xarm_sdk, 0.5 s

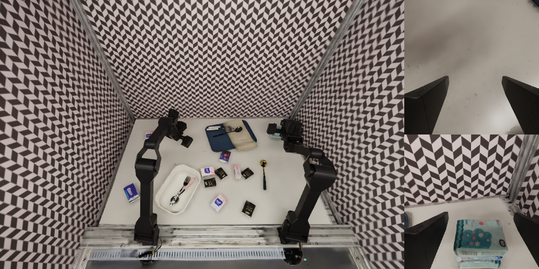R 562 -413 124, 92 -18 -35, -19 -98 -1, 79. L 497 198 65, 25 -22 -94, -57 -82 4, 63. Camera -110 67 878, 63 0 -78, -1 -100 -1
right.set_servo_cartesian([561.9, -412.8, 124.1, -178.9, -69.5, -11.9])
right.set_gripper_position(781)
left.set_servo_cartesian([497.2, 198.1, 65.3, 177.8, -19.3, -33.8])
left.set_gripper_position(622)

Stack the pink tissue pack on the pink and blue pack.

right.set_servo_cartesian([561.8, -412.8, 124.4, -178.9, -69.6, -12.0])
right.set_gripper_position(786)
left.set_servo_cartesian([326.3, 61.9, 65.9, 170.8, -19.1, -75.4])
left.set_gripper_position(641)
